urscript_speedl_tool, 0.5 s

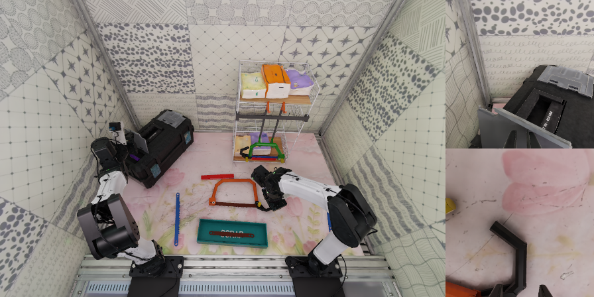R 241 827 357, 24 97 10, 35 1 -94, 31. L -394 614 572, 1 17 99, 100 0 -1, 10. Camera 894, 1 78 63, 100 -1 0

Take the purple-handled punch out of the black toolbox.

speedl(in_tool([0.000, 0.000, 0.000, 0.00, 0.00, 0.00]), a=5) # right
rq_move(167) # right
speedl(in_tool([-0.012, -0.003, -0.016, 0.37, -0.42, -0.35]), a=5) # left
rq_move(173) # left
